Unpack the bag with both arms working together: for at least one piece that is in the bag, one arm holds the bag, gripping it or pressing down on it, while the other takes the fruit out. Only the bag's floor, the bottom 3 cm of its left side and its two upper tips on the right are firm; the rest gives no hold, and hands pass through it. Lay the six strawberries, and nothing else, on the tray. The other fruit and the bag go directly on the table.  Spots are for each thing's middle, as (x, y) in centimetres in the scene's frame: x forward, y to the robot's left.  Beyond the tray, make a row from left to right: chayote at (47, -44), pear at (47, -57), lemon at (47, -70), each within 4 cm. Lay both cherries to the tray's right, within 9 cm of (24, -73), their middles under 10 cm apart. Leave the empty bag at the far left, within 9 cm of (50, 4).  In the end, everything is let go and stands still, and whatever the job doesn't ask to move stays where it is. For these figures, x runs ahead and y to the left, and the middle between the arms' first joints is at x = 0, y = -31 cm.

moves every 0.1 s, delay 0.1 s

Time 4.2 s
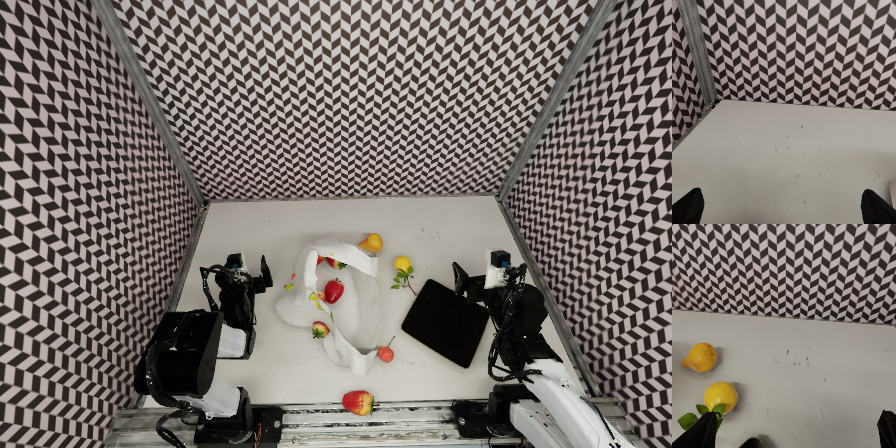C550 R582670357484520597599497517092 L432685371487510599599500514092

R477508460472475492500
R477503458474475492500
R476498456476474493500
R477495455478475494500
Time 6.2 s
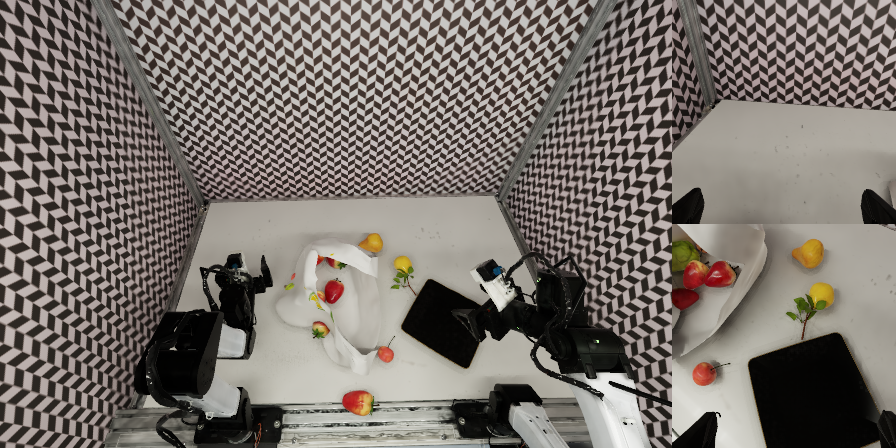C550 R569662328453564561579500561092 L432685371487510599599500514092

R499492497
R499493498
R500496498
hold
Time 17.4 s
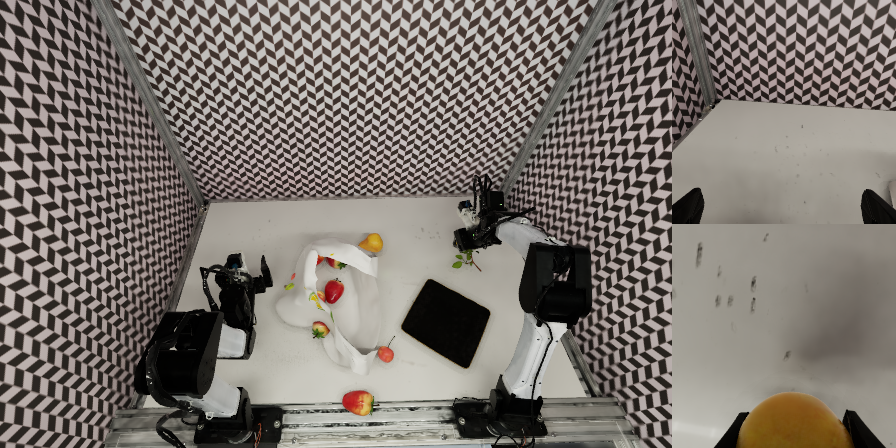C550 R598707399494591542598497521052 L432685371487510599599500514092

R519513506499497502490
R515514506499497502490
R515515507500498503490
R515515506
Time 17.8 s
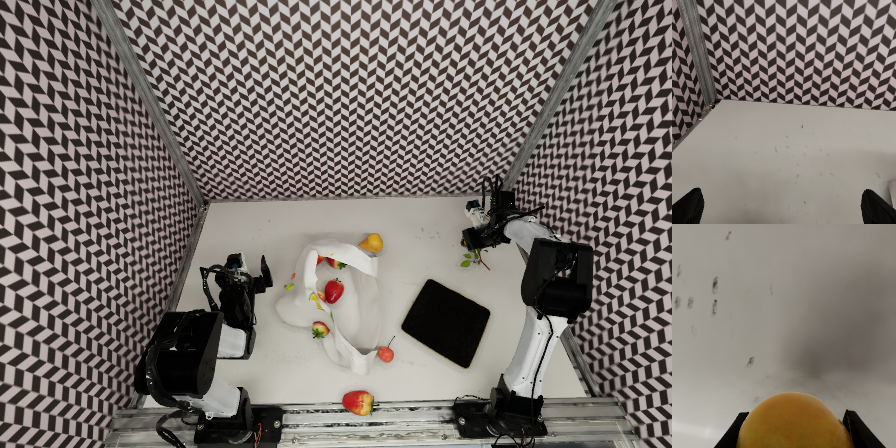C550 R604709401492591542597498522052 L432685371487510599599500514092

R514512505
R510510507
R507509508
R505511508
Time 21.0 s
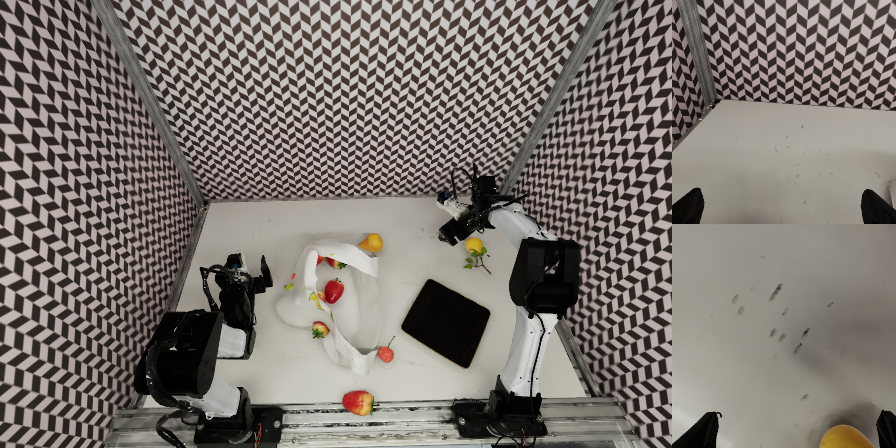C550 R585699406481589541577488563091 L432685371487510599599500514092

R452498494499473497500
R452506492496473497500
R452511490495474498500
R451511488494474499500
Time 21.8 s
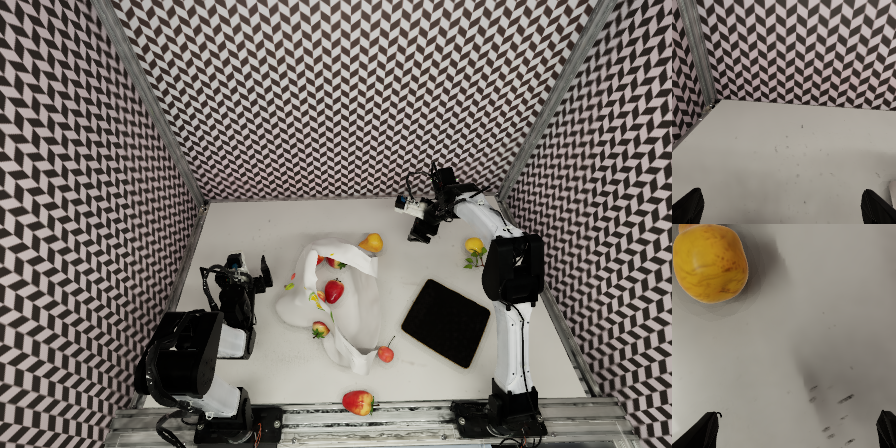C550 R555698408464589529535484592091 L432685371487510599599500514092

R457509485494482502500
R466508485494486502500
R473507486494490501500
R478507488494494501500
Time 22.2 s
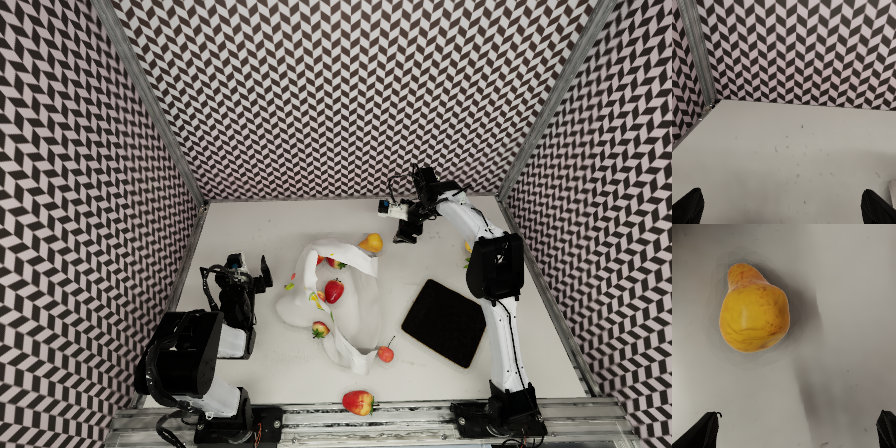C550 R543699407458588521518485597091 L432685371487510599599500514092

R480507489495496500500
R482507489495497500500
R484507489495497500500
R487506491495498500500
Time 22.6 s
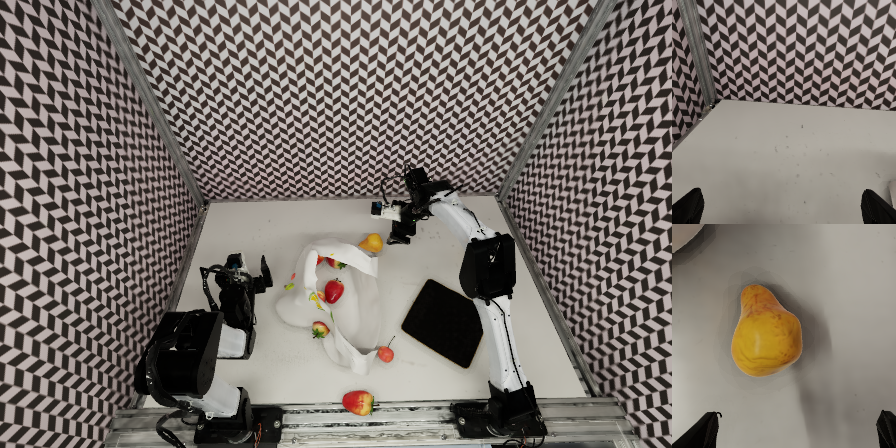C550 R537700407457588519514486598091 L432685371487510599599500514092

R490506491495499500500
R490507490495499500500
R489507490495500500500
R489507491495500500500
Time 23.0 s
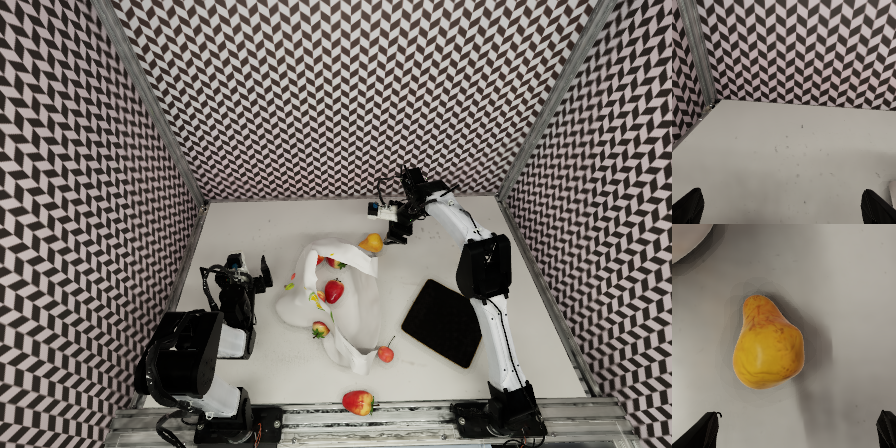C550 R535700407457588518513486598091 L432685371487510599599500514092

R491506491495500500500
R494506491495501500500
R496505491495501500500
R497505491495501500500
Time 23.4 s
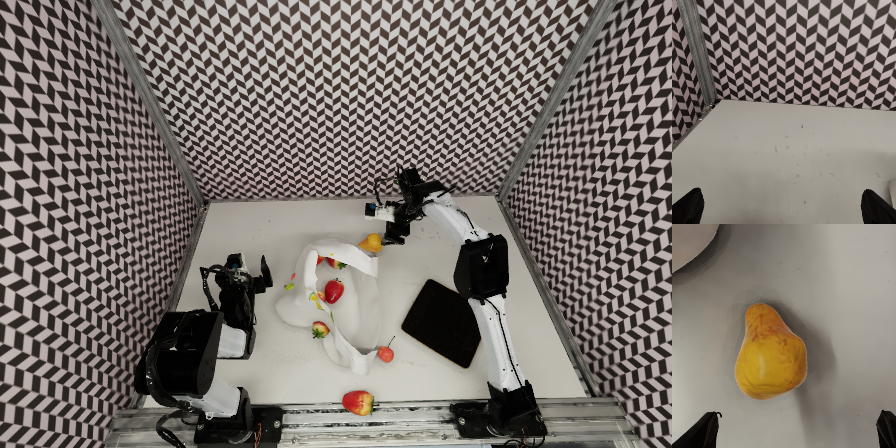C550 R533701407457588518512486598091 L432685371487510599599500514092

R497505491495501500500
R497505491495501500500
R497505492495501500500
R497504493496500500500
R498504496
hold
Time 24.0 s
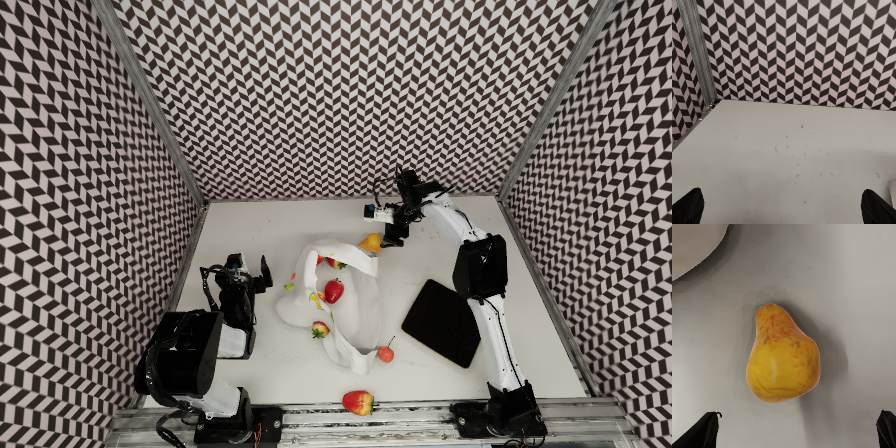C550 R533702405457589515512490599091 L432685371487510599599500514092

R500498501
R500497502
R500498501
hold
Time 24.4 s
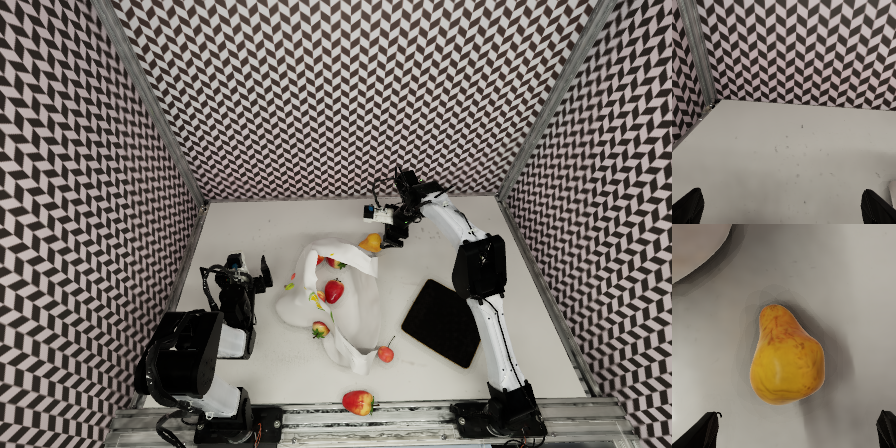C550 R532702404457589513512491599091 L432685371487510599599500514092

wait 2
R494513503501499501500
R487526506502498503500
R484535507501498504500
R482541506500497505500
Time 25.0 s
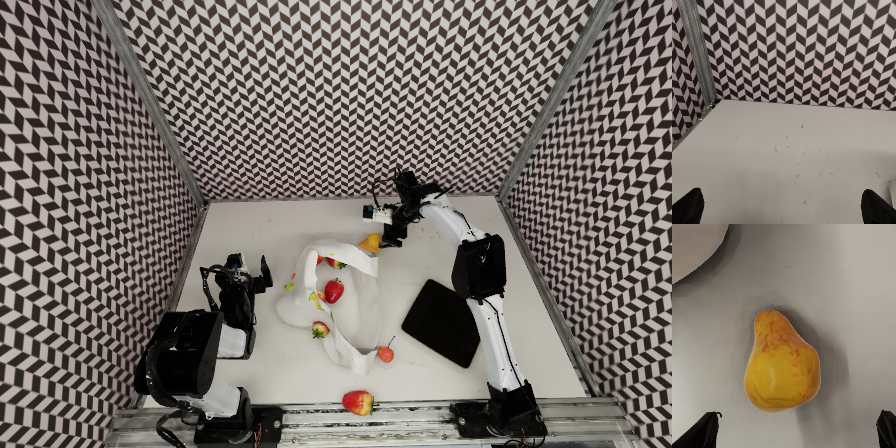C550 R531704405455588515512490599091 L432685371487510599599500514092

R485535506500498504500
R489526505501499503500
R492515505
R494510503
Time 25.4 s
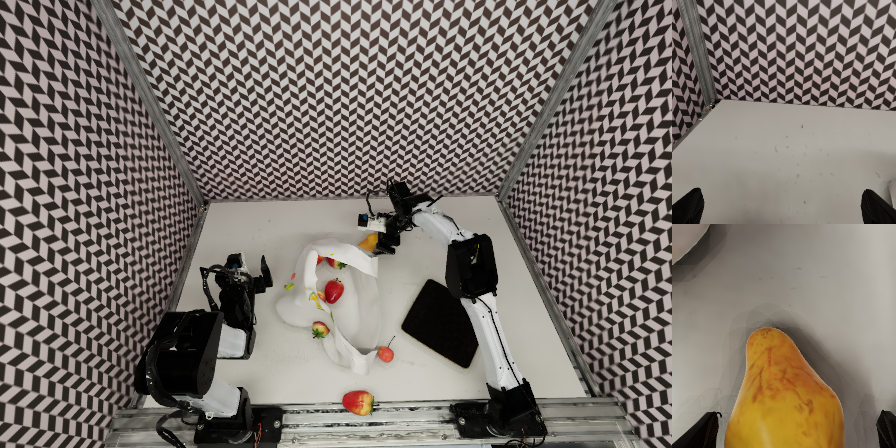C550 R527715406452587513510491599091 L432685371487510599599500514092

R496508502
R497508500
R498509499
R499509498
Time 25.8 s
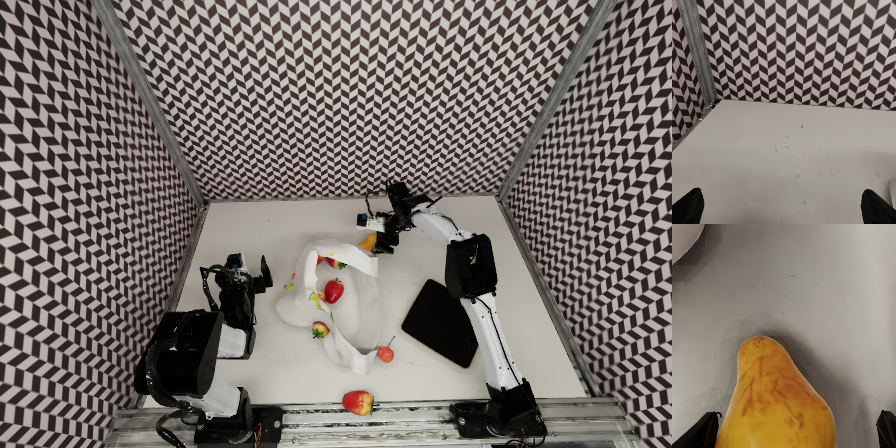C550 R526715407451586515510489599091 L432685371487510599599500514092

R499508498
R499508498
R499507498499500500460
R499505498499500500460
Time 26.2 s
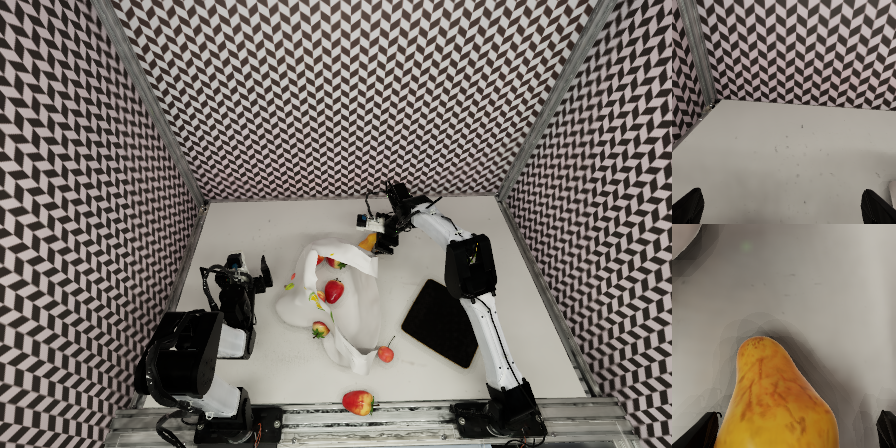C550 R526716407451586514510489599081 L432685371487510599599500514092

R499503499499500500460
R500502499500500500460
R500501500500500500460
R500502499500500500460
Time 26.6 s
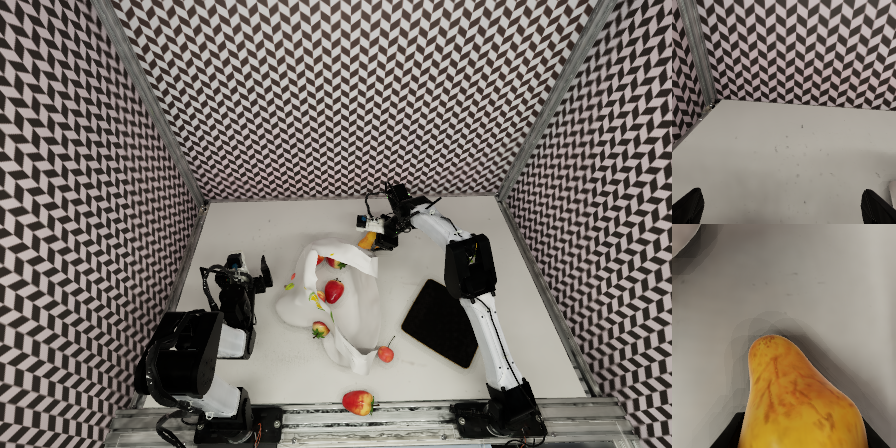C550 R526716407451586514510490599056 L432685371487510599599500514092

R500502499500500500460
R501498499
R503495498
R515487495
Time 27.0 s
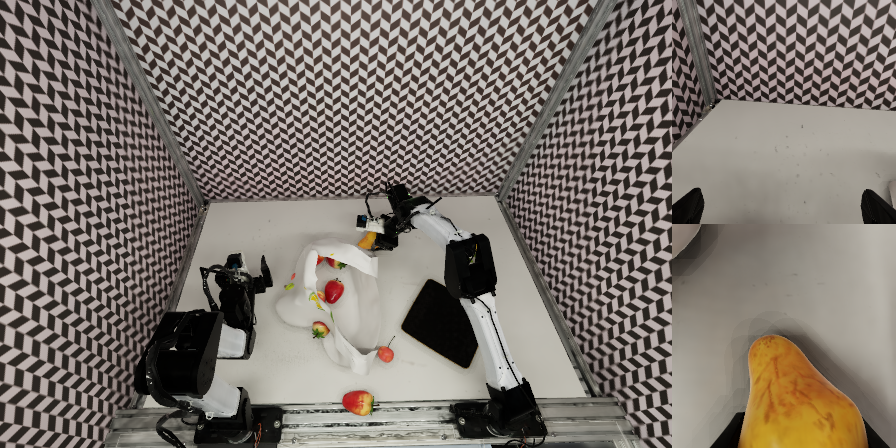C550 R526716407451586514510490599056 L432685371487510599599500514092

R527480492
R526480492
R521480494
R514480498
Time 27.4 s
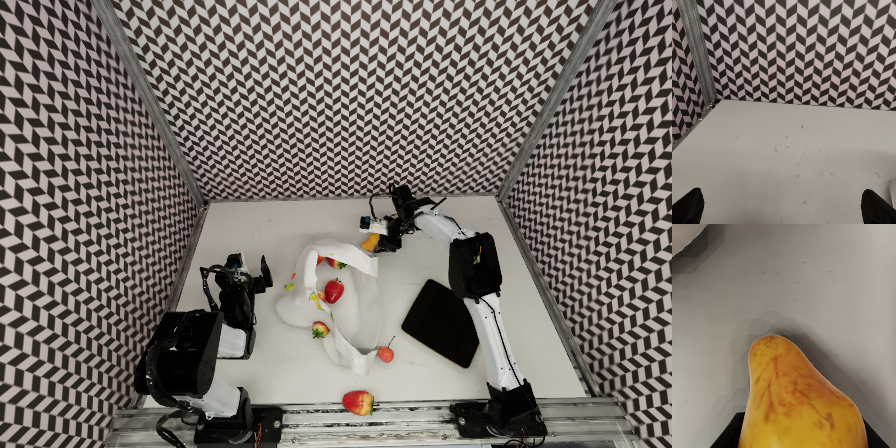C550 R528716405450585513510491599056 L432685371487510599599500514092

R511480499
R511480499
R510481501
R506482504503500499490
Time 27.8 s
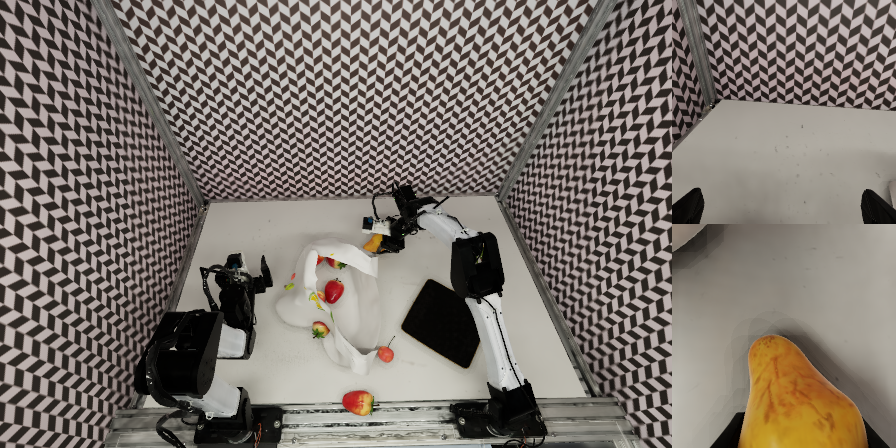C550 R531716404451586510510494599056 L432685371487510599599500514092

R502486505504500500490
R499493504
R498496505
R498498504
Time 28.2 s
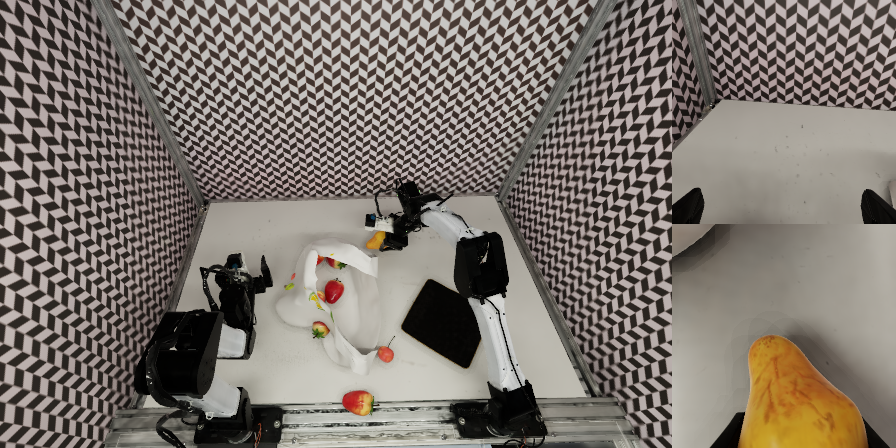C550 R532712404451587512510492599056 L432685371487510599599500514092

R498498504
R498498504
R498499503
R498499502
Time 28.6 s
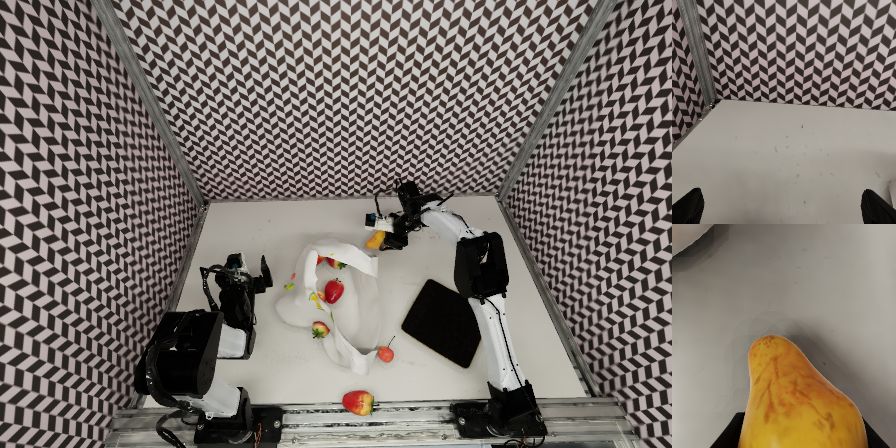C550 R532712404451586512510491599056 L432685371487510599599500514092

R498499502
hold
hold
hold
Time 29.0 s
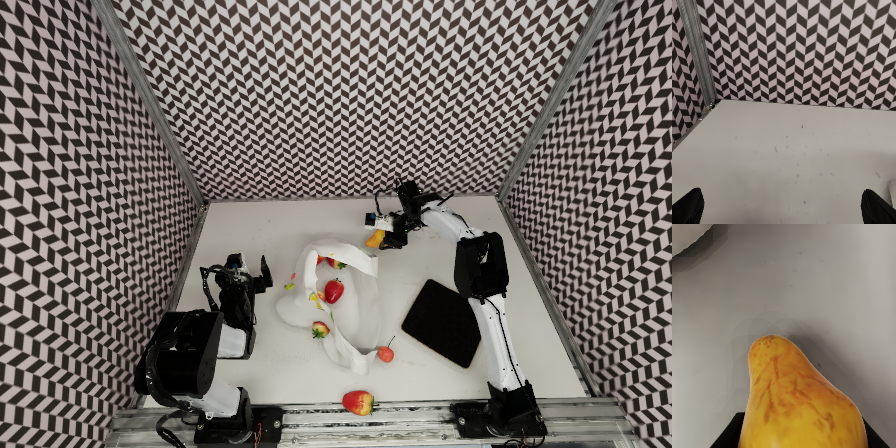C550 R532711405451586514510490599056 L432685371487510599599500514092

hold
R500502499
R500502499
R500502499
R501502499
hold
R514498495
R527494491499499501490
R540492488
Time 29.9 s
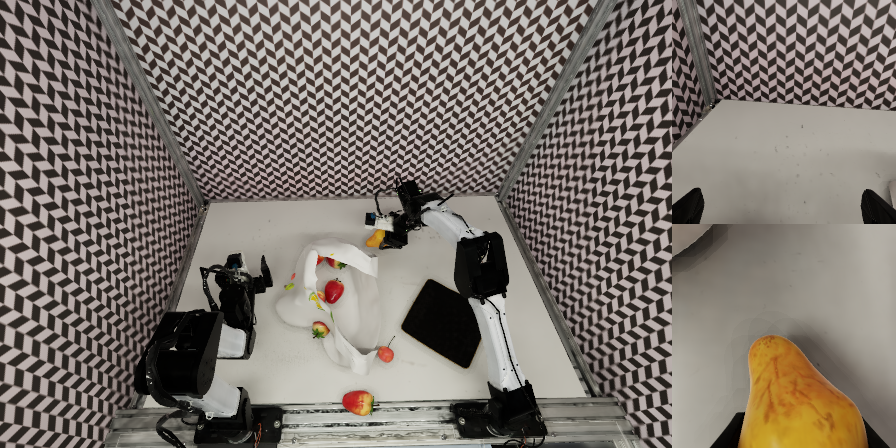C550 R533711405451586513510490599056 L432685371487510599599500514092

R547488489
R545488487499498502490
R541492483499496502490
R538496480498496502490
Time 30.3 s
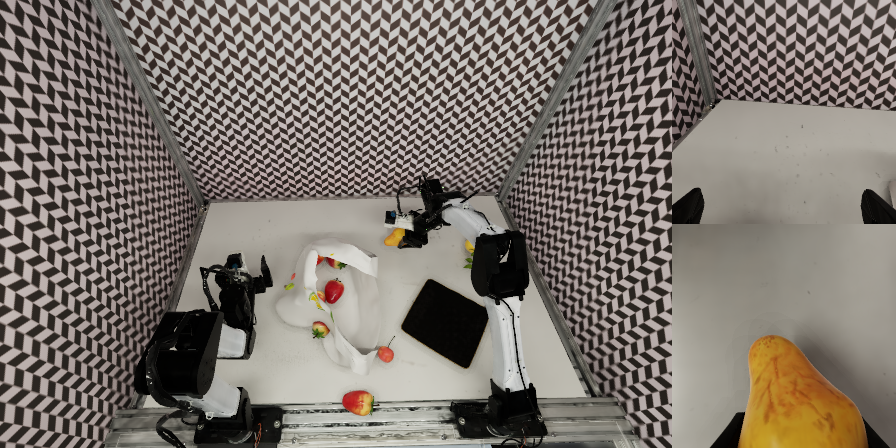C550 R549708404452586516512489599056 L432685371487510599599500514092

R538499478497496502490
R539501479498496502490
R539502480498497502490
R536503480498497501490
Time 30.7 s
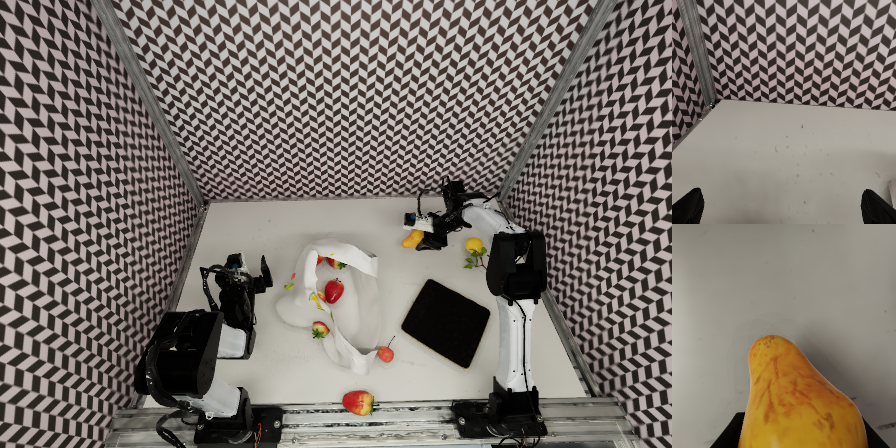C550 R563708401452586516512489599056 L432685371487510599599500514092

R524502483498497501490
R517505484498496502490
R513508484498497502490
R512510484498497502490
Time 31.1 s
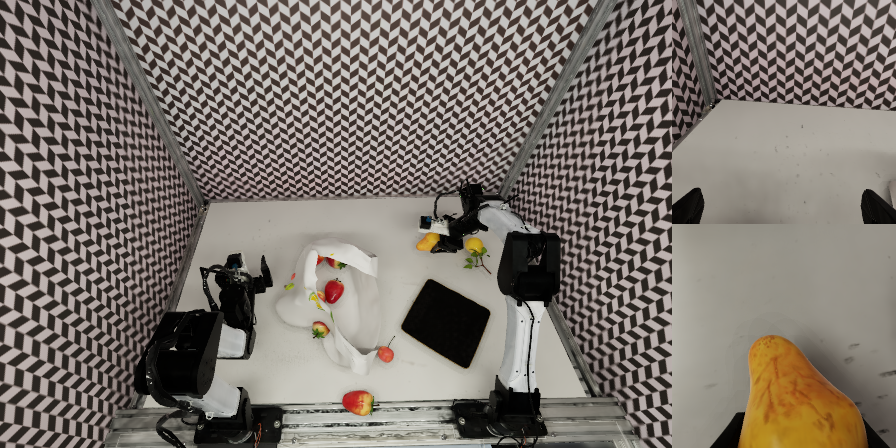C550 R573709399453587516511488599056 L432685371487510599599500514092

R512509486498498502490
R510505490499498502490
R505505492500498503490
R501507492499498503490
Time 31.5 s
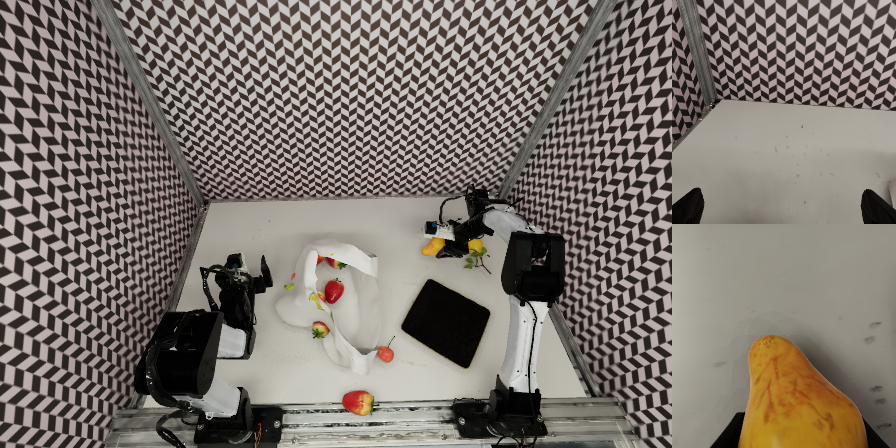C550 R577712397453587514510489599056 L432685371487510599599500514092

R499509492499499503490
R499509493498499503490
R500511492498499503490
R500509493498499503490
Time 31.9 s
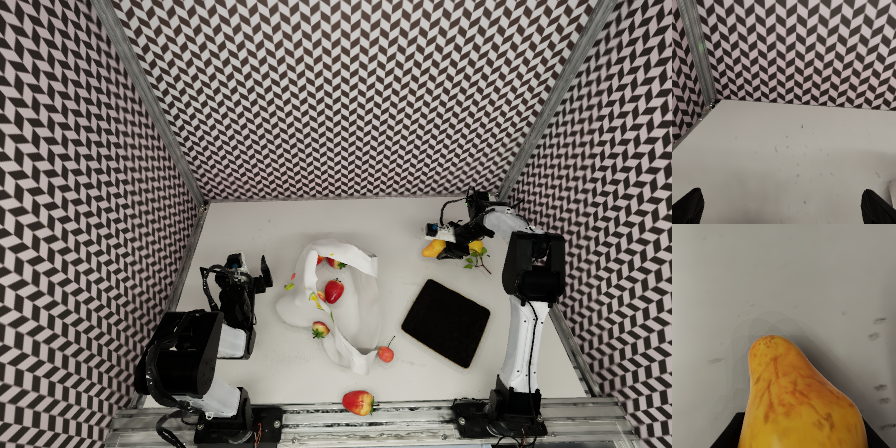C550 R578713396453587515510488599056 L432685371487510599599500514092

R499509492497499503518
R498508491497499503518
R498508491497500503516
R498508491497500503500
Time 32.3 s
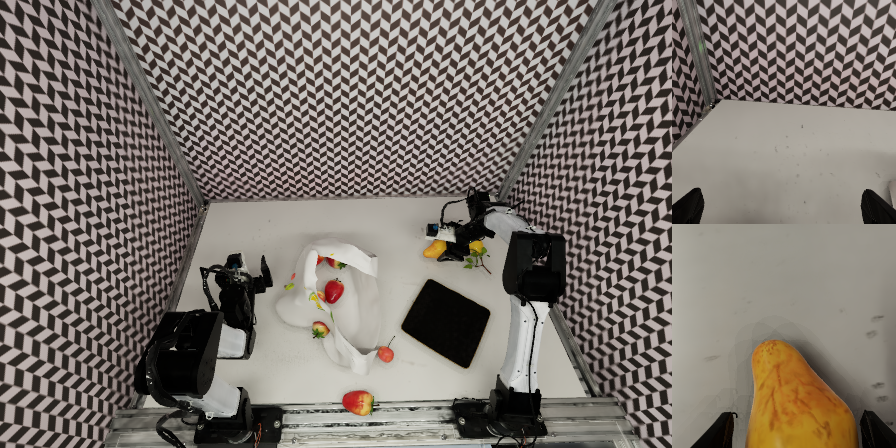C550 R578714397453587516509487599072 L432685371487510599599500514092

R498507491497500503500
R498504493497500503500
R499502496
R499501497
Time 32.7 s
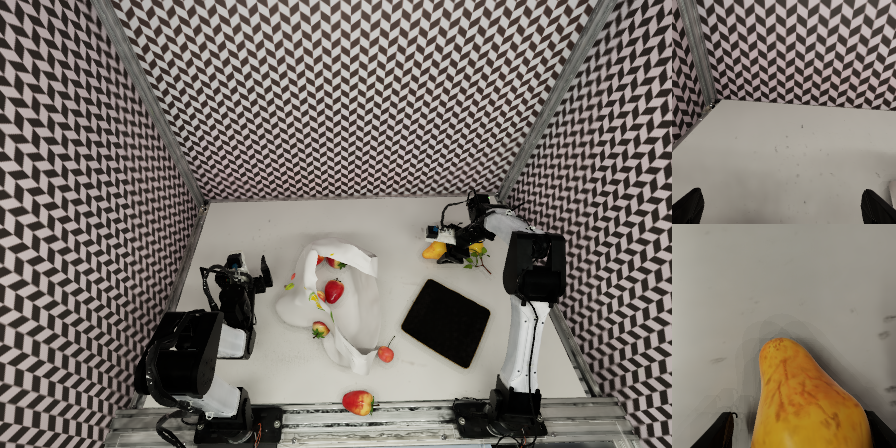C550 R578715395452586515510489599072 L432685371487510599599500514092

R499502497
R499502497
R500503497
R500502498
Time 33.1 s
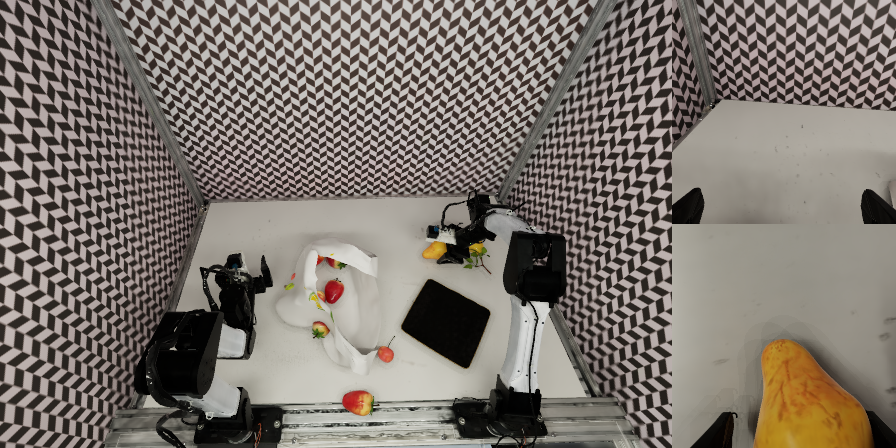C550 R578715395451586514510489599072 L432685371487510599599500514092

R500502499
R500502499
R500502499
R500502500
R500502500
R500502500
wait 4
R502488494
R504475489
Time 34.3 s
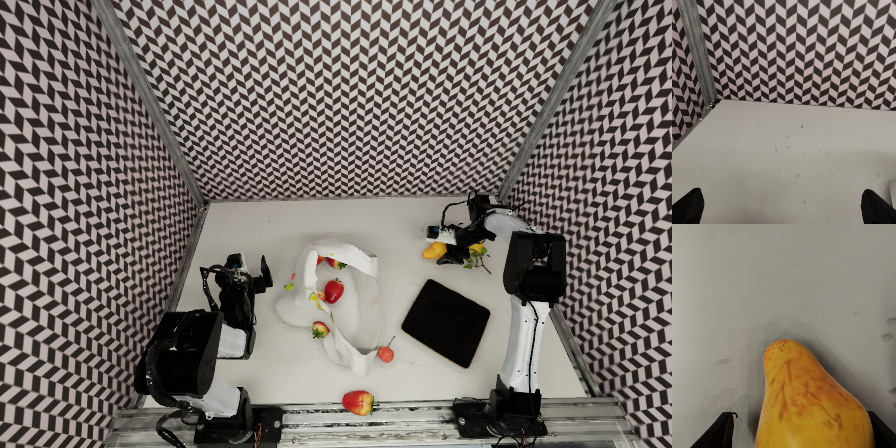C550 R578715395451586514510490599072 L432685371487510599599500514092

R500461474
R496446462
R490445458503501499506
R487451461504502499506
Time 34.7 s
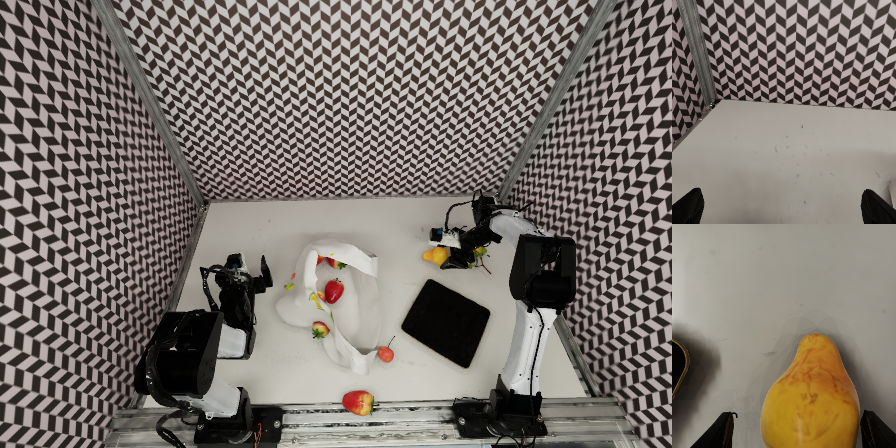C550 R578710387450586510510494599072 L432685371487510599599500514092

R486466464503502499500
R483477462
R482480463501503499500
R483479465502504499500
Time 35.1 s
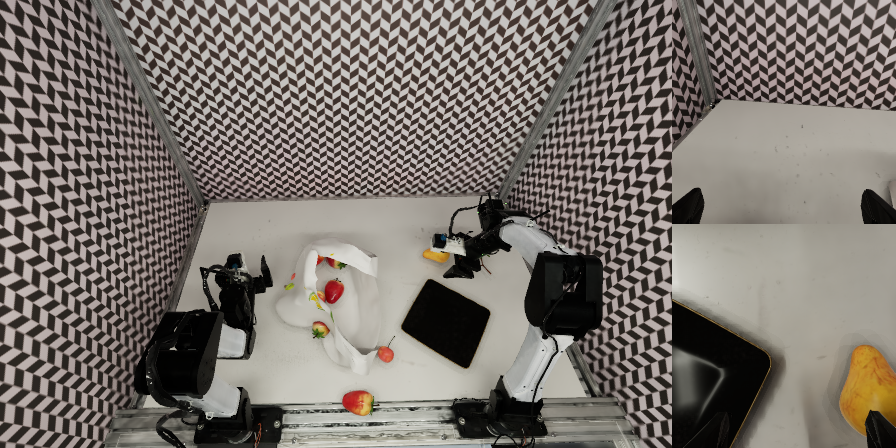C550 R574698372450586511511493599078 L432685371487510599599500514092

R484479467503504499500
R485481467504505499500
R485484466503505499500
R485486466503505499500
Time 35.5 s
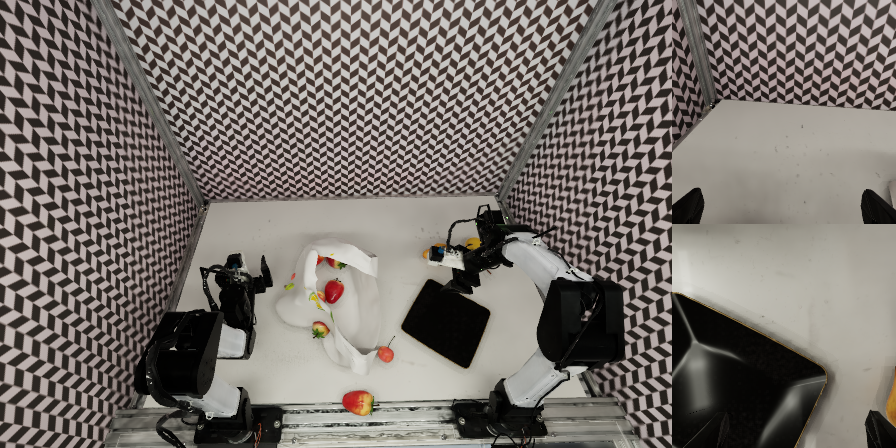C550 R568694358449586511512495599078 L432685371487510599599500514092

R484487467503505499500
R484490467503506499500
R484491467503506499500
R484492467503507499500
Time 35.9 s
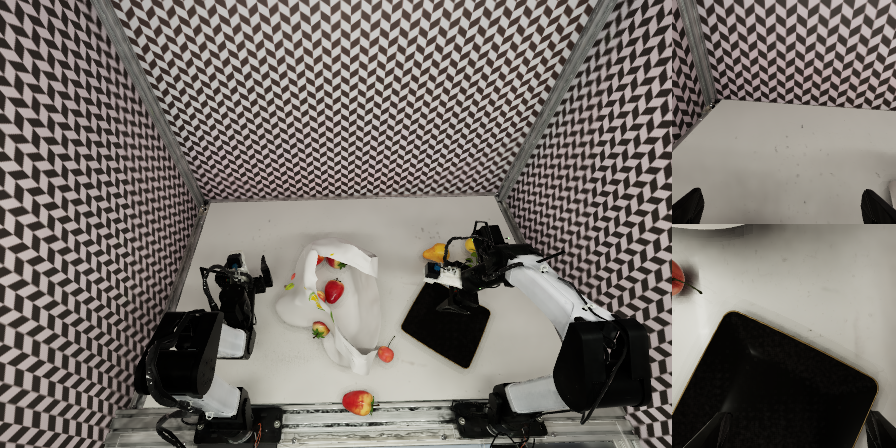C550 R562691344449585511514496599078 L432685371487510599599500514092

R484492468503508499500
R484494468502508500500
R484496469502509500500
R483497470502509500500
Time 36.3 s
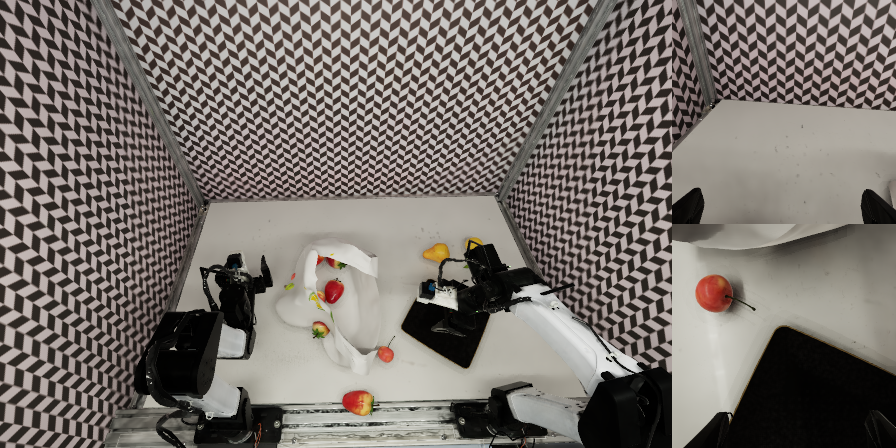C550 R556690330449585512516496599078 L432685371487510599599500514092

R482498471502510501500
R481498473502511502500
R481499474502512502500
R480500476502512502500
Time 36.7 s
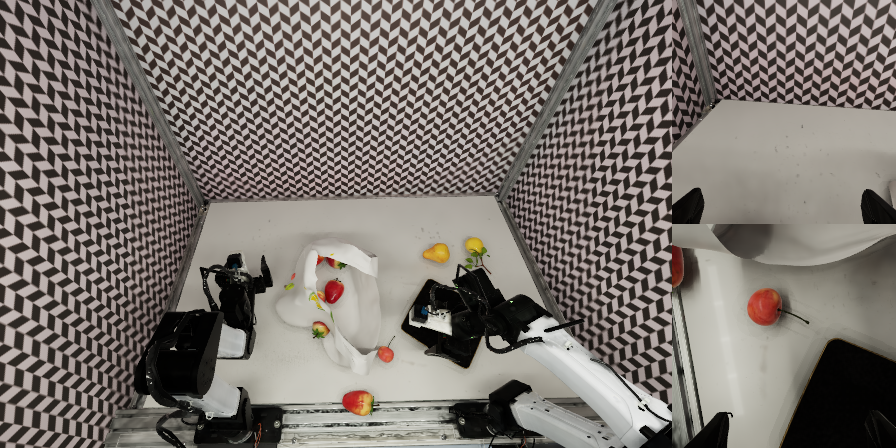C550 R550691316449585511517498598078 L432685371487510599599500514092

R478500478502513503500
R477500481502515504500
R474501484503516504500
R471501486503517505500
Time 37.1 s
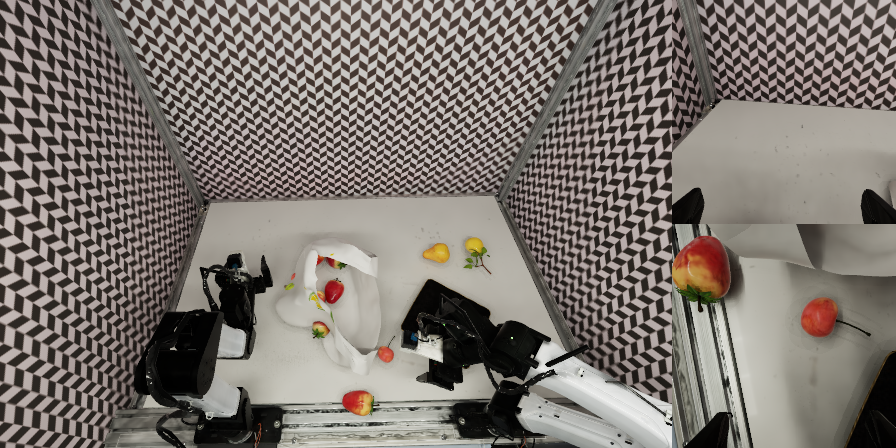C550 R543694303450586509518500598078 L432685371487510599599500514092

R468500488504517507500
R464501492504517508500
R460502494504517509500
R458502496503517510500
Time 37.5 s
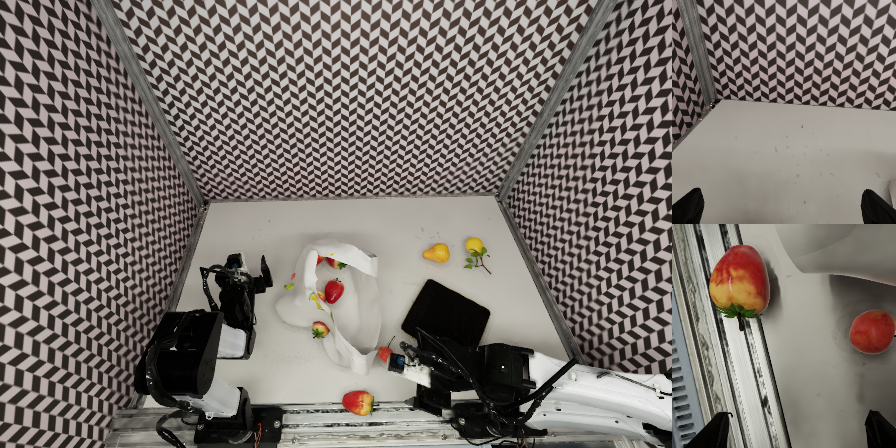C550 R537697293452587510521501598078 L432685371487510599599500514092

R466496503504515511500
R466492506504513512500
R466491506504511512500
R466494504504509511500
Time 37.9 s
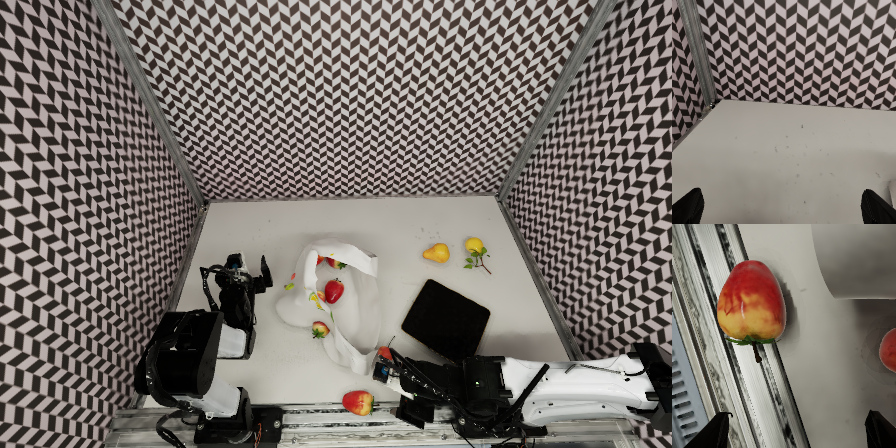C550 R529702289454588514529500596078 L432685371487510599599500514092

R467491503504507512500
R468487505504507513500
R470486506504506512500
R472486506504505511500
